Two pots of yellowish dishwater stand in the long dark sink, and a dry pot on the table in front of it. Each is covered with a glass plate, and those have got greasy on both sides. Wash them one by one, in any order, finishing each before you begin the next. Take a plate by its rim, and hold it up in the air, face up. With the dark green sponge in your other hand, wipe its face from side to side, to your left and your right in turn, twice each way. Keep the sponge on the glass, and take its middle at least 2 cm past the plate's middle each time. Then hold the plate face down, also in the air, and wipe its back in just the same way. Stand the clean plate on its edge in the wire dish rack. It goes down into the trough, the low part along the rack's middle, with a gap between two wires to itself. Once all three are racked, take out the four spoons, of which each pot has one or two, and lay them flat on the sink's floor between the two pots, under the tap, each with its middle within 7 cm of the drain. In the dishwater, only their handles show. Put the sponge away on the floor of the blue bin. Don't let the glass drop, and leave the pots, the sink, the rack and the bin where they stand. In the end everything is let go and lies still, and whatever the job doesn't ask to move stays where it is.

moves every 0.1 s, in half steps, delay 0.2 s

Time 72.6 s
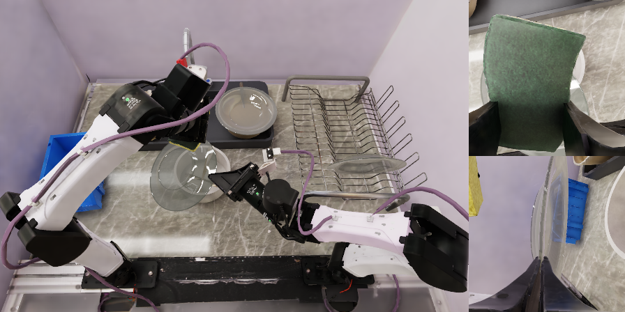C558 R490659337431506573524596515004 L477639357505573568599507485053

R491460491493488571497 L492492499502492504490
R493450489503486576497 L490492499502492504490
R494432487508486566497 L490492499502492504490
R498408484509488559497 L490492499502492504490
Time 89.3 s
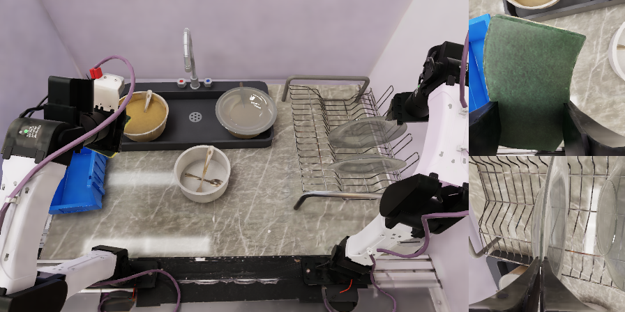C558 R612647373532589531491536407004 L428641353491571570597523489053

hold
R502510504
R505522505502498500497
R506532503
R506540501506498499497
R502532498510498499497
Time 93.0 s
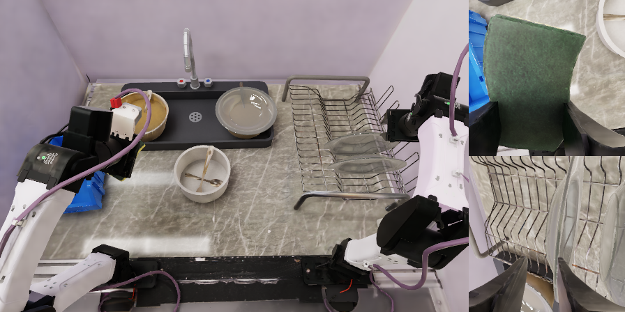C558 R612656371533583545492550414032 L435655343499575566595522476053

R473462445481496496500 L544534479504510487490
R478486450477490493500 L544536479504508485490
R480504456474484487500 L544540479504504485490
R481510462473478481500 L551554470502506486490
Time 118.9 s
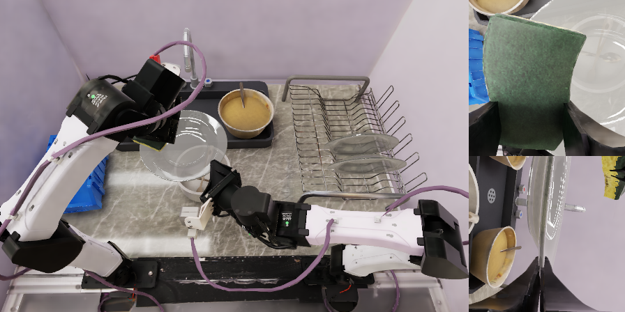C558 R487649334427520566488402517004 L456633353487572568597525492053

L419502498498506502490
L421502500498506502490
R500498500505502509497 L421504500498508502490
R500498500508502519497 L421504500498510502490
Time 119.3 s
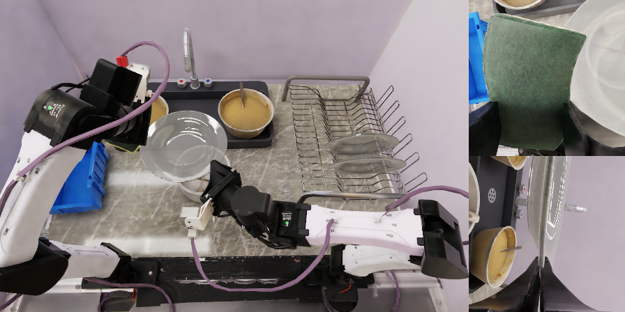C558 R487650334427521566488402517004 L441633351486572568597525494053

R500498500512502529497 L424502501498510502490
R502498502505504542497 L454502506498512502490
R500490504498506553497 L485504512498512500490
R499486504467508573497 L506510517496512500490
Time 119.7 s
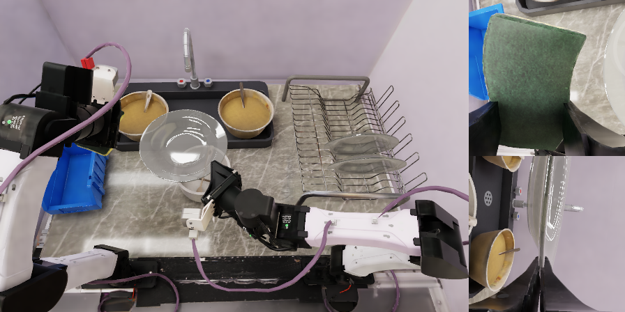C558 R487650334426515566493401514004 L426632349484572568597525496053

R497490504435508591497 L508512517496508499490
R498496502406506606497 L506512517496504499490
R498500500389502616497 L504512518
R498492500380502626497 L531506522495502495490
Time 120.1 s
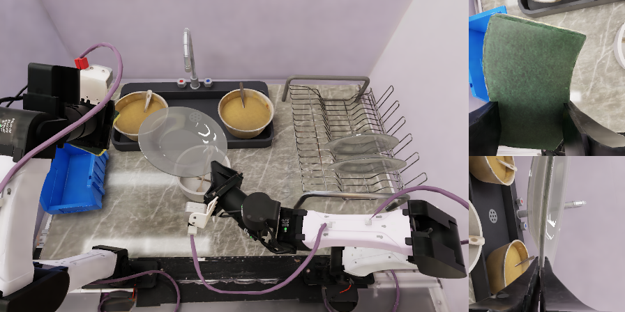C558 R486649334425503566522406528004 L425631348487572569596526492053

R498486502375500628497 L557498523497502490490
R494486499382498619497 L581488522498500486490
R487490496391496610497 L589472517502496484490
R485492492403494597497 L576468509502488484490
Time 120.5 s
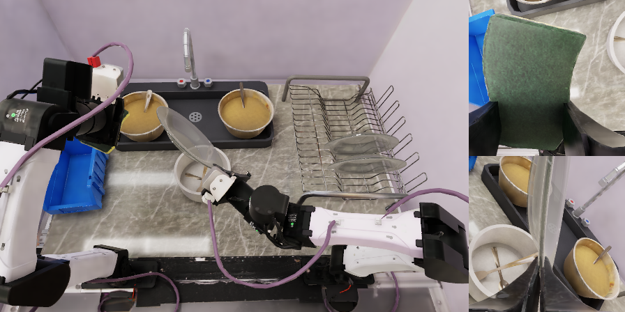C558 R488648335428499569562456564004 L431634352492574566596523486053

R482494488410492590497 L569474506500486486490
R485494490414492587497 L569480504496484486490
R489494491416494585497 L573484503496484486490
R491498491434494567497 L550486500497484490490
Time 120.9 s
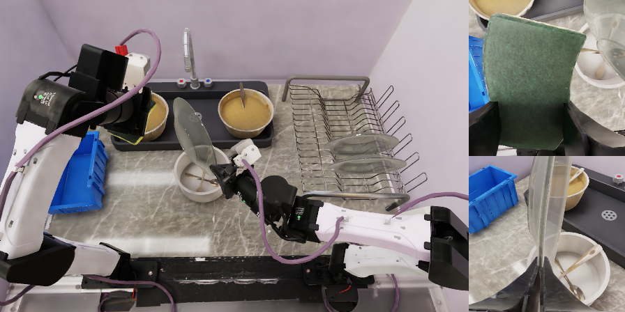C558 R488647335429499570569517570004 L447630356500574567597516483053

R495502491434494567497 L550492498497484492490
R495506493430494569497 L552492496497486494490
R495504495426496574497 L564492498499488494490
R496496497438496566497 L552496498500488496490
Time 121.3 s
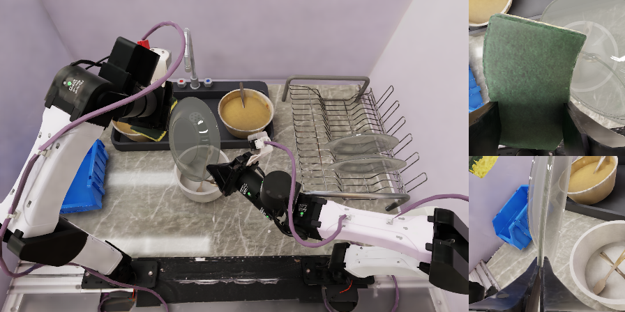C558 R488646335429500571557558558004 L459630358503575566598510484053

R495488495447498561497 L538500497500486500490
R496484497454496556497 L528498495500486502490
R496484497460498551497 L526496495502486502490
R498486498465498547497 L522498495502488502490
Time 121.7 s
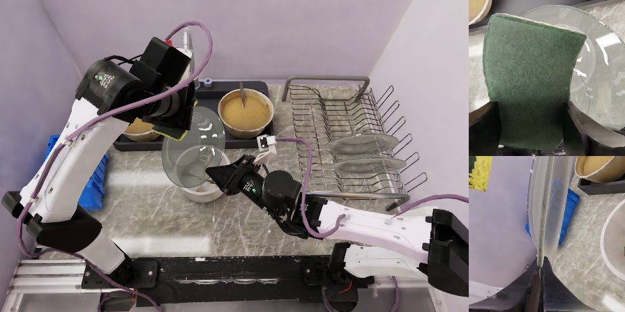C558 R488648335429503571540584537004 L470630358504576565598508484053

R498486500471498540497 L512498497502488502490
R498488500474498535497 L506496497502488502490
R498490502478498531497 L503492496502490502490
R498492502479500529497 L503492496502490504490
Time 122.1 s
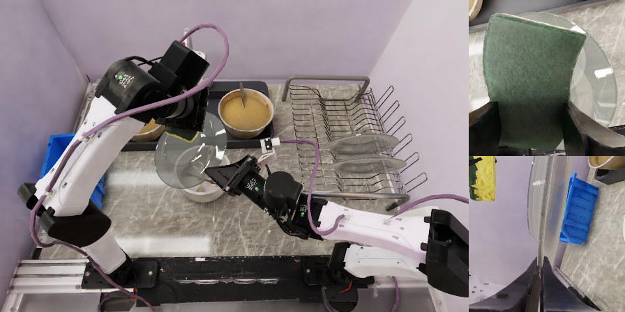C558 R488648335429503570526594523004 L476632358504576564599507485053

R498494502481498527497 L503494496502492504490
R498496502481500527497 L503496496502492504490
R499498504485500522497 L498496496502490504490
R498498502486498534497 L491492495502490504490
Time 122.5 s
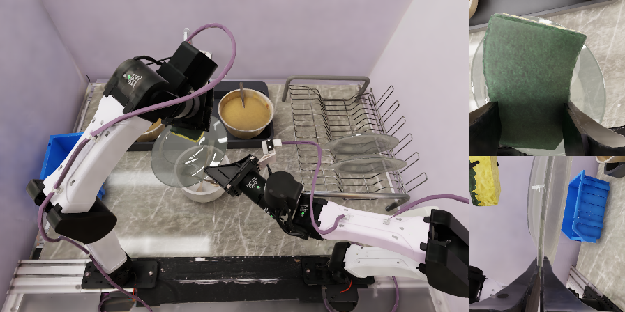C558 R488647335429502570518597515004 L480632358504576564599507485053

R499498504486498546497 L487490496502490504490
R499496504493496557497 L485490496502492504490
R499490504502494562497 L485490496502492504490
R502476502506496552497 L485492496502492504490
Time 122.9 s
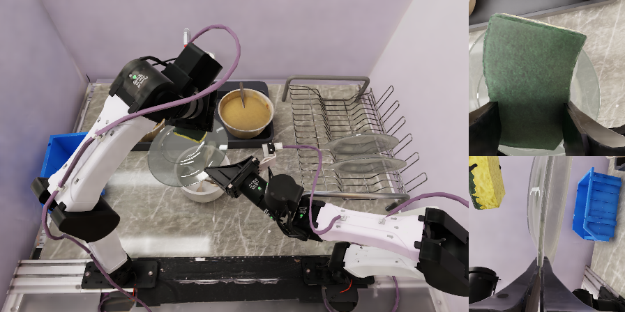C558 R488648335429499570508599510004 L481632358504576564599507486053

R506458499507496543497 L487494496502494504490
R511442495506496535497 L490498497
R511446495506496532497 L494498499
R508466497501496522497 L496498499
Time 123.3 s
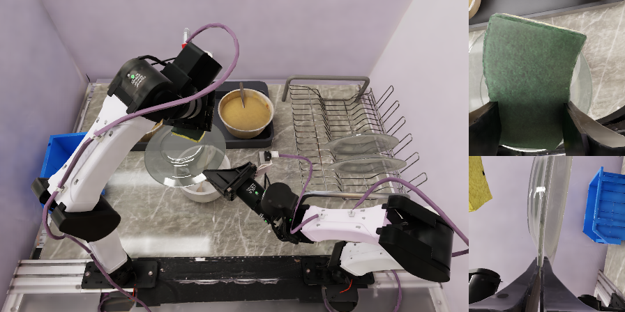C558 R487652336430489570495599510004 L479631358501576565599508489053

R506480497500496516497
R506490499499496510497
R504498498499498506497
R500506498
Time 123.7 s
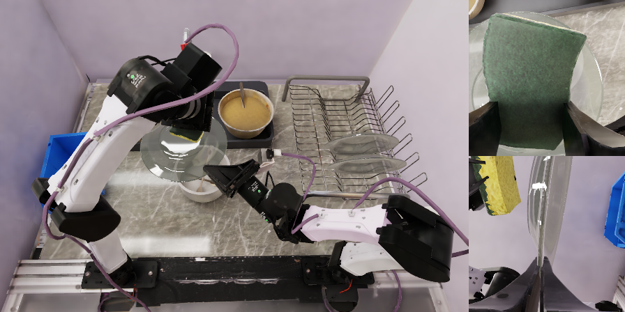C558 R488646336431481570485598512004 L479631358500576565599509490053

R498510498
R496510499
R496508499
R498506498
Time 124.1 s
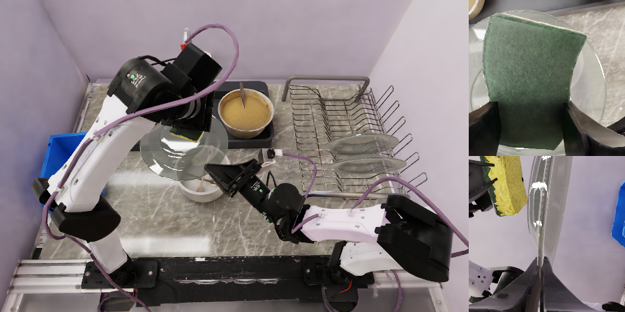C558 R489645336431479569482598512004 L479631358500576565599509490053

R498504498
R498504500
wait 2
L512518501
L522538501500500502490
L522550501
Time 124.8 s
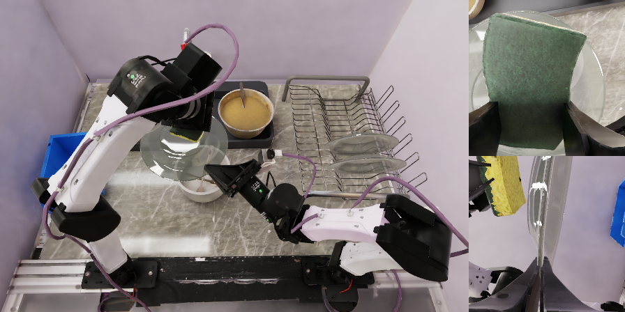C558 R489646336431480569482598511004 L479631358500576565599509490053

L517546506
L503524510507496495490
R502492500 L497506508507496493490
R504484498503500506497 L479496509507496493490
